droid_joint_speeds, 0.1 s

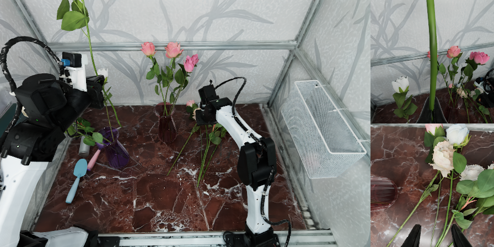R joints 19 119 109 -50 2 12, 495 -143 154, 47 14 -87, 13 -99 -8, 39. L joints -18 73 102 -35 -3 1, 356 192 514, 96 -27 -11, -28 -96 -3, 3. Camera -114 -51 882, 63 -1 -78, -2 -100 0

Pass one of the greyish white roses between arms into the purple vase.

[-0.02, 0.38, 0.56, -0.37, 0.10, 0.08, 0.57, 0.01, 0.00, 0.00, 0.00, 0.00, 0.00, 1.00]
